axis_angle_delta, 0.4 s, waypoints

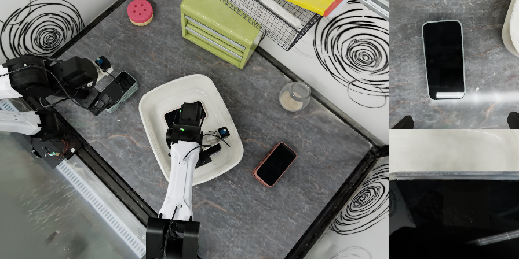R 293 -112 69, 13 -10 -99, -40 -91 4, 76. L 201 231 148, 33 0 -94, 1 -100 0, 94. Camera 187 -200 902, 18 17 -97, 68 -73 0

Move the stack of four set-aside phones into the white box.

right position: 1.2 0.4 -0.6; rotation: 0.12 -0.99 -0.09 4.2; gripper: 6.2
left position: 0.0 0.0 0.0; rotation: 0.01 0.22 -0.98 0.5; gripper: 9.4
